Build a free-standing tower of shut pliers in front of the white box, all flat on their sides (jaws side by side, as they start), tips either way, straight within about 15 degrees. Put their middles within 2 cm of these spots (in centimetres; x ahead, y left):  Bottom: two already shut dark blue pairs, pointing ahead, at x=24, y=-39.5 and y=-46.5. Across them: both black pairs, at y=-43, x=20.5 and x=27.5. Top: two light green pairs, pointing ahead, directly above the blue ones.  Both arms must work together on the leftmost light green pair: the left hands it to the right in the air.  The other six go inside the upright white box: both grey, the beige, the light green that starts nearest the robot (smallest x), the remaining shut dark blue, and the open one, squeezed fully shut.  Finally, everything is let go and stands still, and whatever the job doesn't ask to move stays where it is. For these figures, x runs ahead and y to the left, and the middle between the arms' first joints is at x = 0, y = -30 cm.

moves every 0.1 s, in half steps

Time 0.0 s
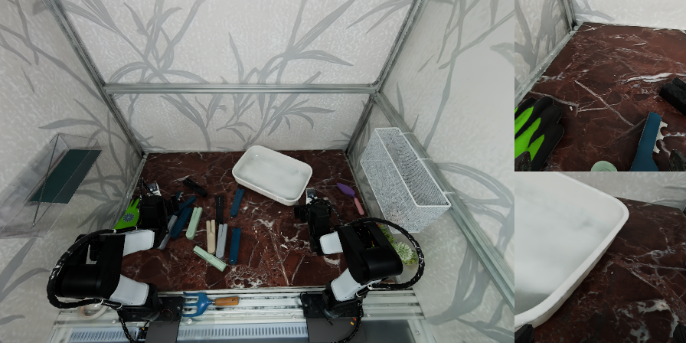C551 R559707375506539592598482502094 L399702373465543583593507536095

R494430499497500501476 L506480474487512494460
R487358500497502501476 L510460447472524489460
R440352500487508505488 L516448410452540484477
R394402494470514508500 L526456386436554481500
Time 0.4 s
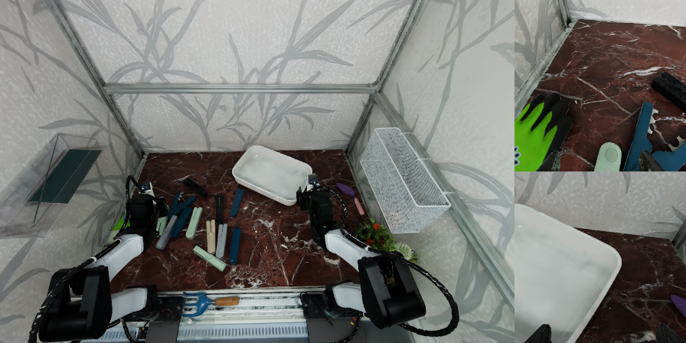C551 R552681379503532595599486502071 L398692366474551582596505527054

R364534475437520506500 L539512366415566484500
R372616461421530502500 L552564345399572485500
R385616458424538501500 L559598344400572488500
R387578464434540504500 L556592350409568490500
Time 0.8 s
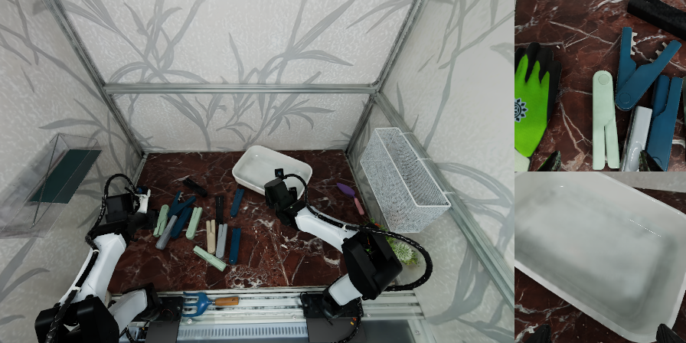C551 R523692377504563578599490503071 L401696348497581559600506498054

R384542469446540507500 L547568383435554493500
R381532470449538509500 L534544414453544496500
R385540463446536507500 L523518451475528497500
R383546458444532506500 L512504475488518497500
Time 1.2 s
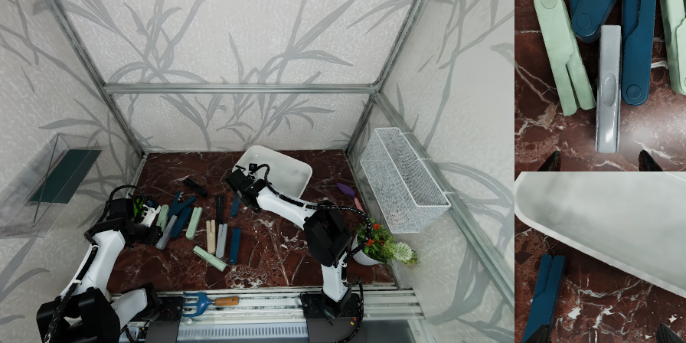C551 R496695377507579561600498492071 L405704335507593536597502477054

R397550455444526506500 L507494490495510497500
R411552453449522505500 L505490498499506497500
R445552454456518499500 L504490500
R467548458464514496500 L504488502
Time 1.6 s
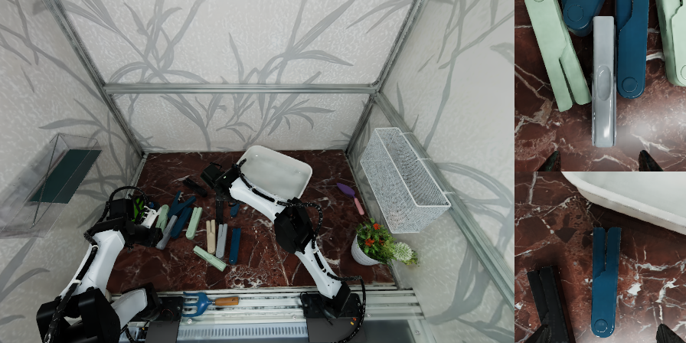C551 R477700375505590544599503483071 L406704334508593535597501475054

R497536461472510493500 L503490504
R510522469482508491500 L503492504
R516512476488506492500
R511508485493504492500
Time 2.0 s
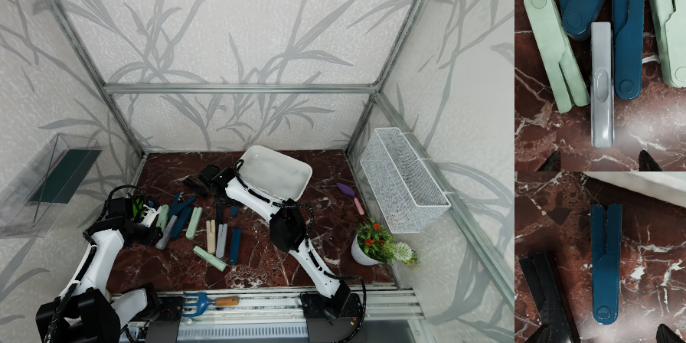C551 R477703372507593537598501480071 L406703334509593535597500474054

R508510488494502493500
R507510490496502494500
R507510490496500494500
R505508494
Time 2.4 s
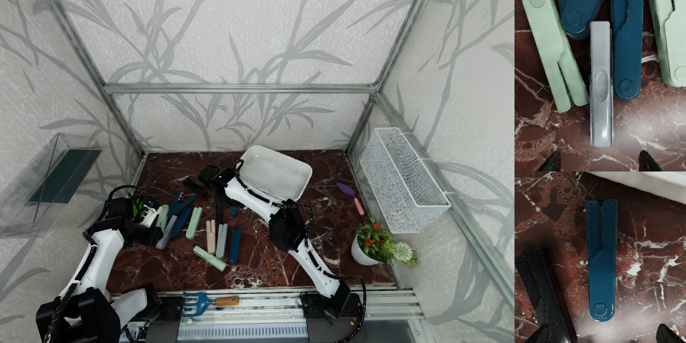C551 R478703371508593535598499479071 L406703334510593535597500474054

R504506495
R503504499
hold
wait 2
R502518514 L498514490515500496500
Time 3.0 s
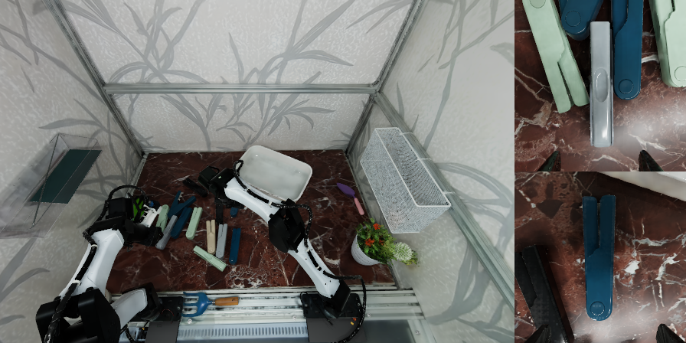C551 R478704371509593534598498479071 L406703334510593536597500474054

R503536526 L493526481528500491500
R503554539 L494538471541502488500
R504564544 L501538474547506489500
R508562548 L506532487549512490500
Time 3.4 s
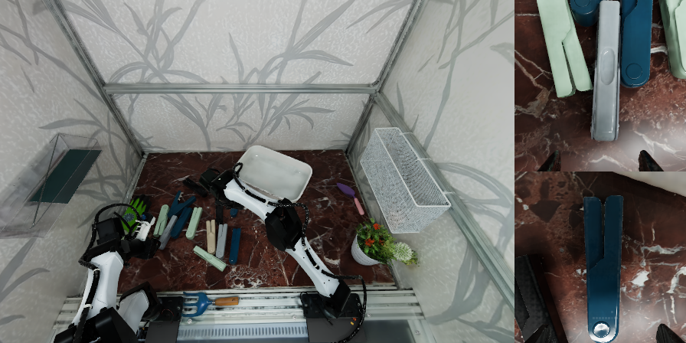C551 R478711374510594534598497479071 L404709328512585551598498480053

R506552547 L507524494551514491500
R502530534 L509512504538516494500
R497514521503496504500 L511502510525516499500
R496500513503496504500 L520518536517516501500
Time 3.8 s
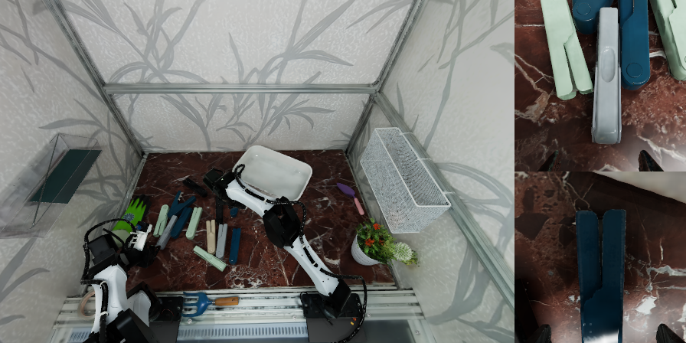C551 R479717378511593534598496479071 L403712327515576563597499477053

R497496512503496504500 L523544553511512501500
R499514515 L524560556507506499500
R501532521 L509556555505496503500
R504544524 L489524546512492508500
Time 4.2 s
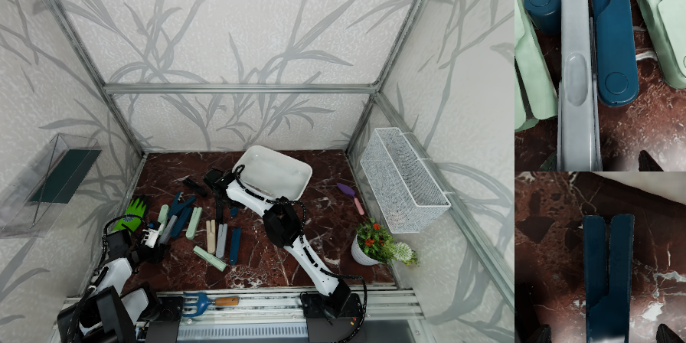C551 R478719379510593535598497480071 L409722333524577559595494470053

R506550525 L480502537515490510500
R505538518 L483494523514492509500
R501522512 L491500509508494506500
R497506507 L496506500503496504500
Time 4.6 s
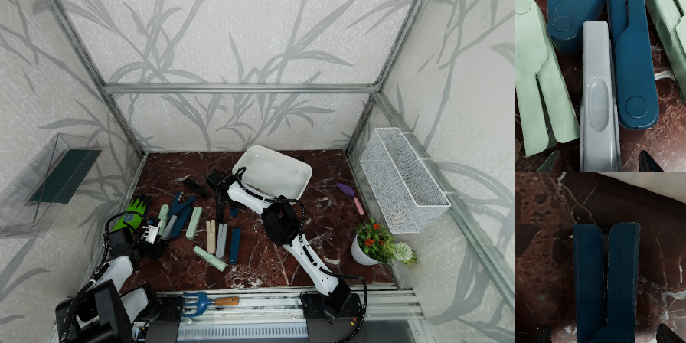C551 R479724381510593535598497480071 L407720337520574564596498472053

R497502507 L497508496
R497502505 L498448495501498503460
R497502505 L499388497501498503460
R498502504499498502460 L500392500500500500466
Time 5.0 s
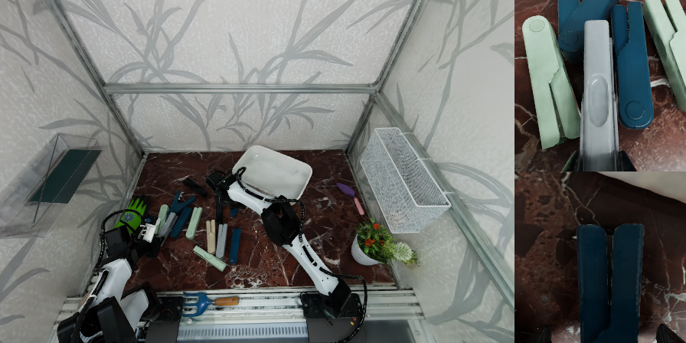C551 R479724382510593535598497481061 L406710338516571569596504473026

R500502504499500502460 L503438495495500497476
R501502503499500502460 L513506477483500490476
R499500502499500502469 L518528471481502489476
R500500500500500500471 L510514483490500493490
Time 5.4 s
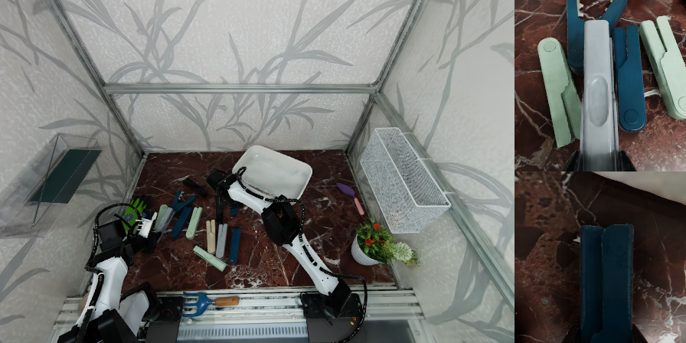C551 R479724382509593535598498481030 L406706337517573566596502474026

R500500500500500500471 L510506489495502496490
R500500500500500500471 L507502494
L505500498
hold
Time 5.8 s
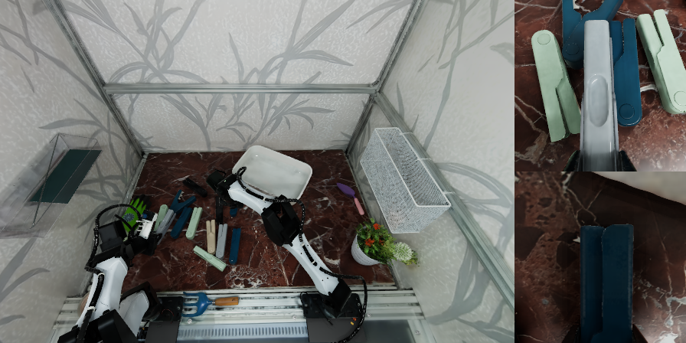C551 R479724382509593535598498481030 L407707336518574565596500474026

hold
hold
hold
hold
hold
